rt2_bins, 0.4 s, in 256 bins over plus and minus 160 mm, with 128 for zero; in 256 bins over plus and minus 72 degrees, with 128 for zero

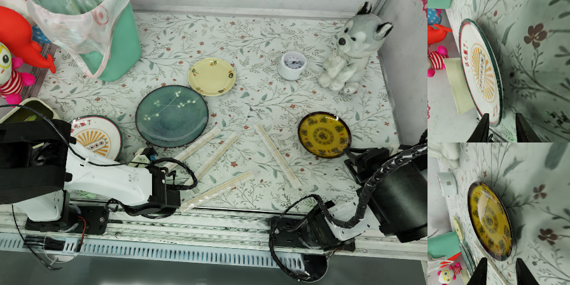R 194 -408 51, 67 39 -63, -55 -30 -78, 30. L 119 218 34, 52 64 -57, -36 -44 -82, 30. Camera -98 -76 717, 43 3 -90, 6 -100 -1

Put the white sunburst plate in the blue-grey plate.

0 128 128 128 128 128 128 171 137 139 126 128 128 128 170
